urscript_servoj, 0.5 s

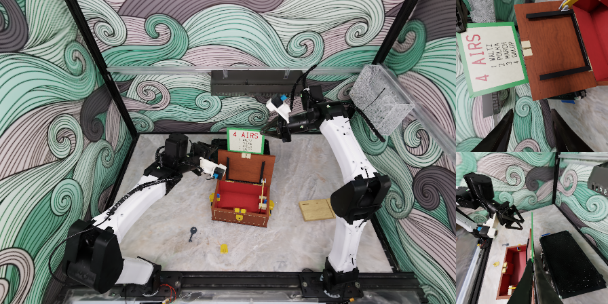R joints 11 116 127 -69 -61 -41, 409 -78 344, 11 91 -41, 96 -20 -19, 3. L joints -20 79 60 -9 20 97, 380 101 258, 66 -61 -43, -35 26 -90, 56. Camera -139 40 871, 65 1 -76, 0 -100 0
servoj([0.1848, 2.0181, 2.2182, -1.2009, -1.0630, -0.7165]) # right
rq_move(247) # right
servoj([-0.3569, 1.3838, 1.0509, -0.1523, 0.3529, 1.6955]) # left
rq_move(101) # left

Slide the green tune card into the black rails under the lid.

servoj([0.1823, 2.0292, 2.2308, -1.2579, -1.0857, -0.7360]) # right
rq_move(255) # right
rq_move(99) # left
